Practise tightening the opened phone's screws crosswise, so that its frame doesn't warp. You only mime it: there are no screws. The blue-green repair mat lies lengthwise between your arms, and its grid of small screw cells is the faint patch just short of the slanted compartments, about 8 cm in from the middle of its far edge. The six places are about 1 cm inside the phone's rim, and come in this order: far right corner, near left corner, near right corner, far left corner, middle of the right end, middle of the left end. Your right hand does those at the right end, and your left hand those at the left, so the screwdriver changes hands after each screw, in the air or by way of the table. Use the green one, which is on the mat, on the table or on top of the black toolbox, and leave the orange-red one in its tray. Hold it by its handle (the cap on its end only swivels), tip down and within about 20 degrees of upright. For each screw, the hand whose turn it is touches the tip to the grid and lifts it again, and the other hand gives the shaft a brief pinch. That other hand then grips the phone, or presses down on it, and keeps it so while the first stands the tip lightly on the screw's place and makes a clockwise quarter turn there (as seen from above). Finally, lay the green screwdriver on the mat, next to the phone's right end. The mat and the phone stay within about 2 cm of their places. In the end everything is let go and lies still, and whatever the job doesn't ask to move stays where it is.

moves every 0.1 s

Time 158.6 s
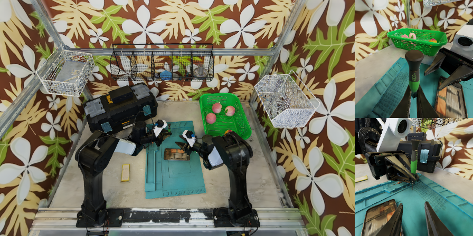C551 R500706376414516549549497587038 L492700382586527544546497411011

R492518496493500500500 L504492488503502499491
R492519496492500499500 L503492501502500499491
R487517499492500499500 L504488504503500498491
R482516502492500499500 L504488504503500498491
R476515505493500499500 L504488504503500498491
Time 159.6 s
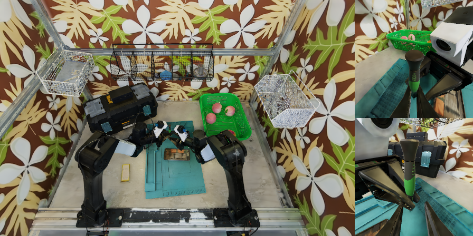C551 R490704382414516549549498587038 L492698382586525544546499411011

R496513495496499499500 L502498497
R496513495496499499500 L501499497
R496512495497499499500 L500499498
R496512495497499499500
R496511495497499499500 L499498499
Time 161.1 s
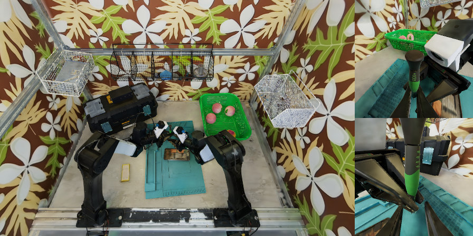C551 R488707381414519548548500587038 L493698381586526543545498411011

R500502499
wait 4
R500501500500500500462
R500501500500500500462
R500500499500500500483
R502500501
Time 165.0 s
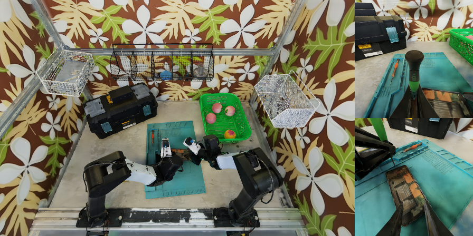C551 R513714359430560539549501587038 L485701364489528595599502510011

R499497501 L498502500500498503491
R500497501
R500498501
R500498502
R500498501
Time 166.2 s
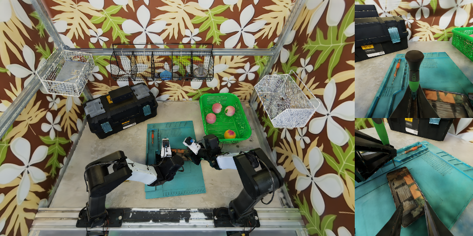C551 R512712360430559540549500587038 L484701364487528595599504512011

R499511503 L499504500
R499518501 L497508499500501499491
R502525494495500498500 L497512499
R505529488492501496500 L496514499
R506525488493501496500 L496515499
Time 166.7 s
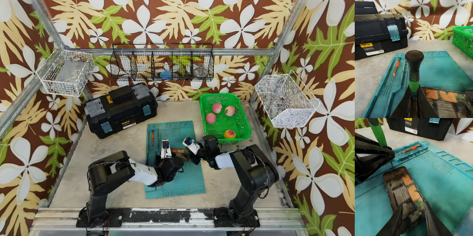C551 R511715361429558540549499587038 L484704364487527595599504512011

R506522488494501496500 L496513499
R506519490494501497500 L498511499499502500491
R505517491495501497500 L498508499
R505517491495501497500 L498507499497503502491
R505517491495501497500 L498508498496505503491
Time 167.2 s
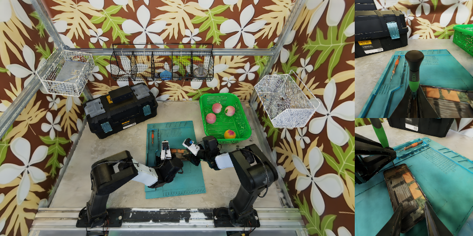C551 R512717359430560539549501587038 L484706364487527595599503512011

R505514493496501497500 L501506499497508502491
R504511494497501498500 L504504499497511501491
R504511495496501498500 L507502498497518501491
R504511495496501497500 L510500498498523500491
R504511494496501497500 L512499497498529500491
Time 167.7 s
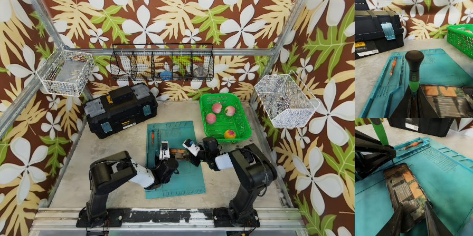C551 R512718359430559539549500587038 L484706363498527596600502501011

R504510494495501497500 L513499495498533500491
R504510494495501498500 L514499493498537501491
R503510494495501498500 L514499490499540501491
R503509495496501498500 L514500488499541501491
R503509495496501498500 L513501485499541501491
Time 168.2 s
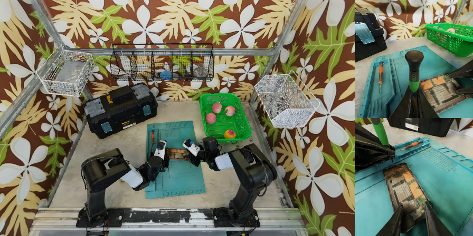C551 R512718359430559539549500587038 L485706363533528590594500465011

R503508495496501498500 L512502482499541502491
R503508495496501498500 L510504480499542502491
R503508495496501498500 L510508479497542502491
R503509495496501498500 L510513479496542503491
R503508495496501498500 L508513476495541503491
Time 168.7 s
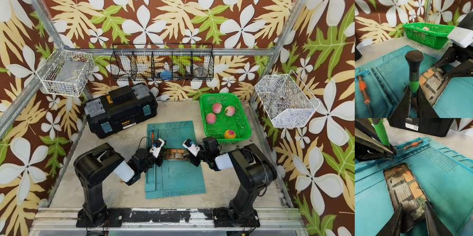C551 R512718359430559539549500587038 L486706363566529569573498431011

R503508495496501498500 L506514474495541502491
R503508495496501498500 L504514473494541501491
R503508495496501498500 L503514472494541501491
R503508495496501498500 L501513472494540500491
R503508495496501498500 L499512471494538499491
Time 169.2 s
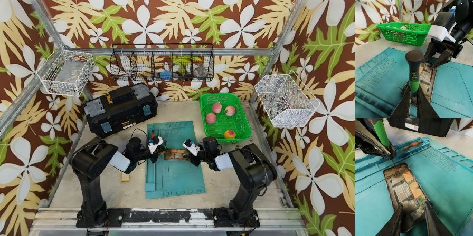C551 R512718359430559539549500587038 L487706362588528538540496409011

R503508495496501498500 L498511473493536498491
R503508495496501498500 L497509474493533498491
R503508495496501498500 L497508477493528498491
R503508495496501498500 L496506480494524498491
R503508495496501498500 L497505482495518498491
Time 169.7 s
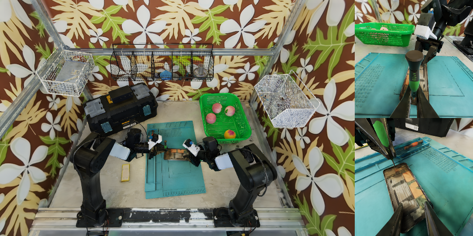C551 R512718359430559539549500587038 L487706361596527510512494401011

R503509495496501498500 L497503485496514498491
R503508495496501498500 L498497487498509497491
R503508495496501498500 L499492489499507497491
R503510494495501498500 L501483490499505496491
R504511492494500497500 L502475492499505496491
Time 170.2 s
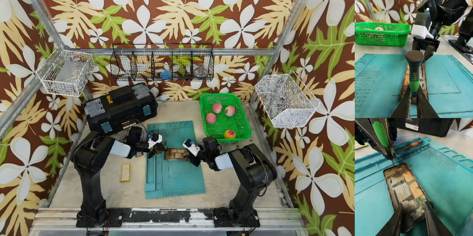C551 R512718359430559539549500587038 L487706360596528505507493400011

R502501494495500498500 L507456499502501495491
R500491495495499499500 L513438507506498494491
R498471494496496502500 L524441517508493494491
R497451494497494505500 L532456525508488495491
R496417502507487517500 L527481521504488497491
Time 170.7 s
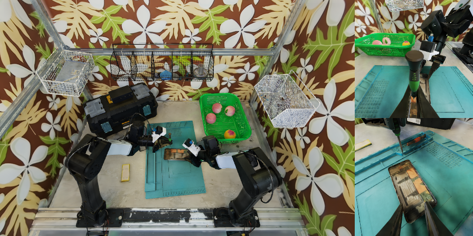C551 R513714356430564532547507588038 L495693365596525512514497401011

R493384514519480530500 L518496516502490499491
R500384521529475541500 L507500512501494500491
R505397516534469546500 L502497508502497499491
R489428510529472540500 L501492505503499498491
R472447508524476533500 L501491502503500497491
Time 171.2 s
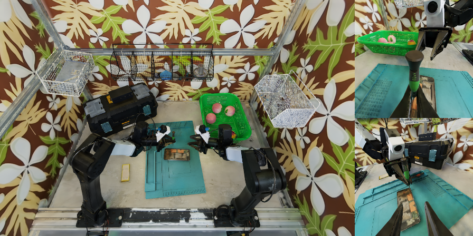C551 R515692366407524526530511595038 L498695368594527520522496403011

R465461502519482521500 L502491501503501497491
R469467500516487512500 L502491500503502497491
R483465501516492507500 L502492499503502498491
R492465504516495505500 L501493499502502498491
R497467505515497505500 L501495498502502498491
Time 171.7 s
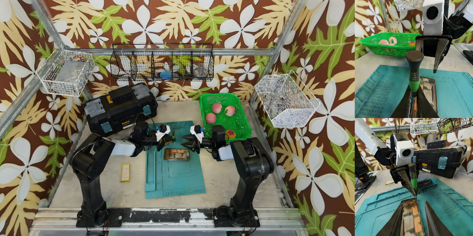C551 R506691365403514517519512597038 L498693369595525521522498402011

R498469504515497505500 L501495498
R498470504514497504500 L500497498
R498472504514496504500
R498474503512497503500
R499479502510498503500
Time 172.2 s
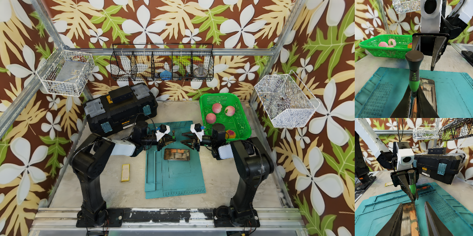C551 R505687366402510516517505598038 L498692368595524519520499402011

R500486500507499502500
R500490499504499501500
R501494500
R501498500
R501501501
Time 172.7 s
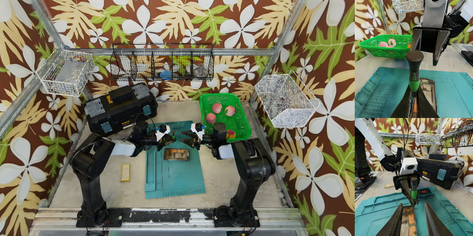C551 R505683366401507515515500599038 L498692368595524519520499402011

R500503501
R500503501
R500503501
R500503501
R500502501
R500502501
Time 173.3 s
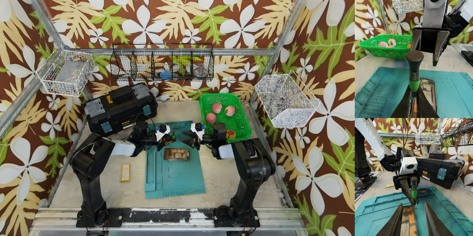C551 R505683366401508515515501599038 L498692368595524519520499402011

hold
hold
R494504504499501500500
R488507507498502500500
R478508509
R469508508
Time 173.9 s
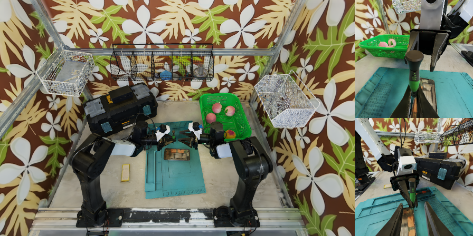C551 R501684367402508515515502599038 L498692368595524519520499402011

R472502505500501501500
R479496503502500501500
R490496503
R496498503
R498501502
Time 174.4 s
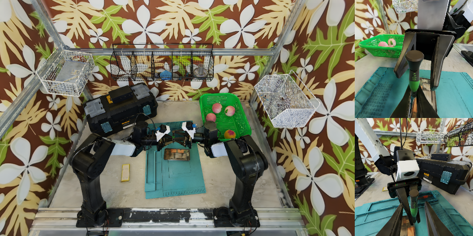C551 R495683367401508514514500599038 L498693368595524519520498402011

R498502501
R498502501
R498502501
R498502501
R499502500
hold
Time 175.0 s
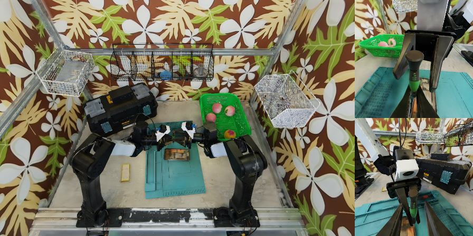C551 R494684368401508514514500599038 L498693368595524519520498402011

hold
hold
hold
hold
R500501500500500500462
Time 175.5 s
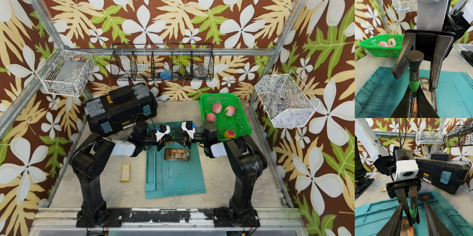C551 R494683368401507515515500599027 L498693368595524519520498402011

R500501500500500500462
R500501500500500500484
R500501500500501500488
R500501500500501500488
R501501500500501500488
R500501500
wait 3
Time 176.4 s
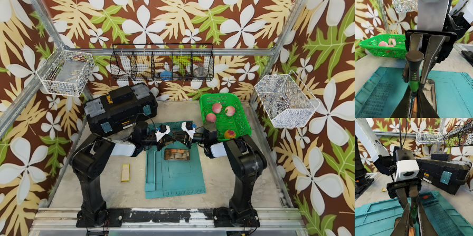C551 R494684367401507514514500599012 L498693368595524520521498402011

hold
hold
hold
hold
L500499500500500500529
L499499500500500500529
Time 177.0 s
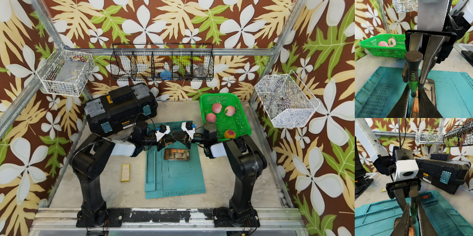C551 R494684368402507516516500599012 L498693368595524519520498402027

L489500496499501501522
R501500498 L479502492
R501503503491501498490 L463502485498503502500
R500506510483505496490 L452501481497504502500
R500513522471511491490 L441494474497504501500
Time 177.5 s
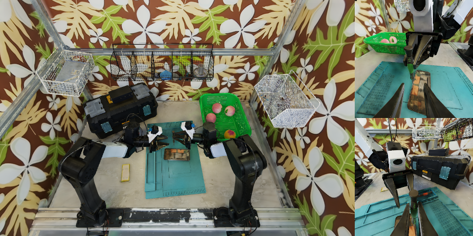C551 R494687369402512518519509598012 L486691365595525520521497402038

R499515532463517488490 L435489467496505500500
R503520533454522482490 L442485468497505499500
R508527528447527478490 L453484472498505498500
R518530514444530473490 L472490481499504498500
R527531501444531469490 L483495489499503499500
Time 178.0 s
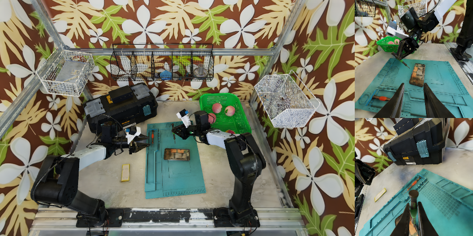C551 R494693383417547530552545573012 L466682358595524522523500403038

R539530482446531464490 L493501493498503499500
R548528468448531460490 L497503495497503500500
R558528453451530456490 L499501497498502499500
R565527443454529453490
R568528441459525452490 L499498500
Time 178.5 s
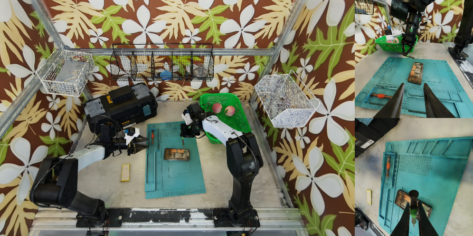C551 R508699376461590517591535524012 L465682357595524520521498402038

R568526443465522453490 L499498500
R554530456475515463490
R539533469483510473490
R523528481490506485490
R513524486493503492490
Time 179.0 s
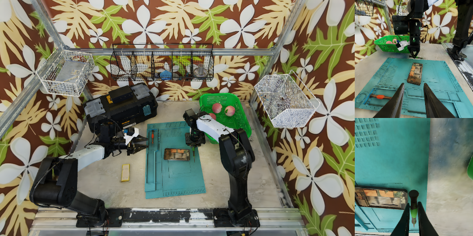C551 R523712366497600497600503506012 L464682356595523519520498402038

R507513490496502496490
R503504495498501498490 L500502501
R502500496 L500503501
R502500495497501499490 L500503500
R502500494497501499490 L500502500
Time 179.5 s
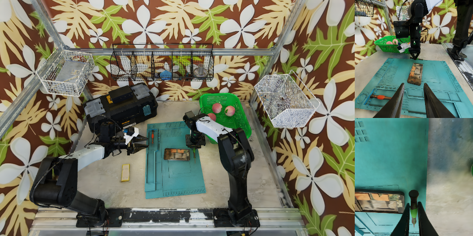C551 R523714365499600497600501505012 L464681356595523519520498402038

R502500494497501499490 L500502500
R503500494497501499490
R502500494497501499490
R502500495
R501500497
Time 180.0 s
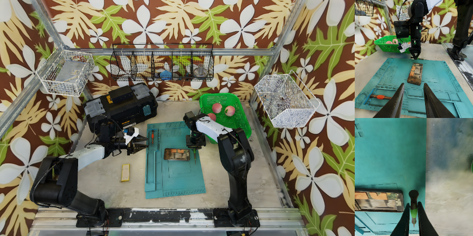C551 R524714364500600495600500504012 L464682356595523519520498402038

hold
hold
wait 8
R499504503
R498508504
R498513504
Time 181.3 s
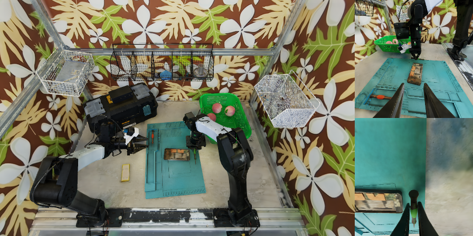C551 R524715364501600494600500504012 L464682356595523519520498402038

R498515504500500501490
R499513503
R501512501499500500490
R502509499
R502507498
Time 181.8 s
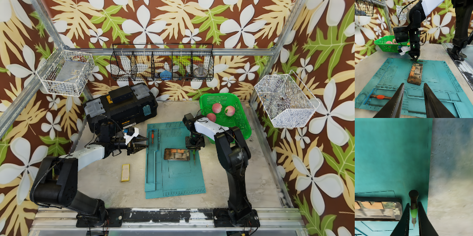C551 R524719365501600493600500504012 L464682356595523519520498402038

R502504499
R502504499
R502504499
R501504498
R501503498
R501501499
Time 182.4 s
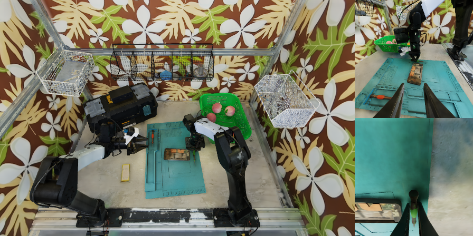C551 R524720364501600493600500504012 L464682356595523519520498402038

R501500500
R500500499
R500500499500500500514
R500500499500500500509
R500500500500500500508
hold
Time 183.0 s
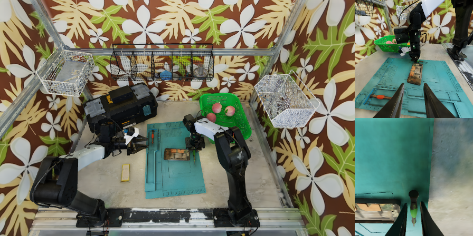C551 R524720364501600493600500504022 L464682356595523519520498402038

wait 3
R500486499
R500472498
R501457495500500499500
R500444494
R501442493
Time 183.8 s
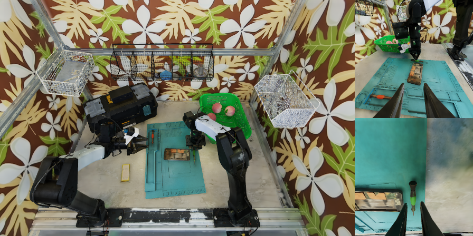C551 R524712363501600491600499504022 L464682356595523519520498402038

R501445491
R501461492
R500474494500500501500
R500483495
R499485498
